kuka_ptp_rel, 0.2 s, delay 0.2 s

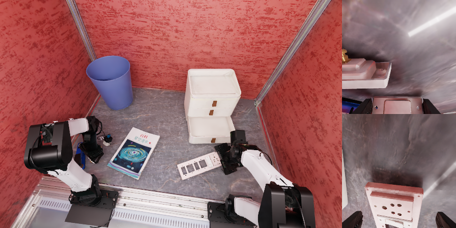R joints 1 71 35 -39 -11 68, 227 -270 54, 25 18 -95, -87 -39 -30, 83. L joints 16 94 46 -54 -12 47, 181 393 20, -25 16 -96, -54 -84 1, 56. Camera -114 -32 821, 62 4 -78, 10 -99 2

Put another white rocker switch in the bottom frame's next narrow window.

R: PTP_REL {A1 0.48, A2 1.14, A3 -0.71, A4 2.06, A5 0.18, A6 0.76}
R: GRIP(84.3)
L: PTP_REL {A1 -0.78, A2 -4.04, A3 0.38, A4 -2.04, A5 0.21, A6 0.29}
L: GRIP(15.4)
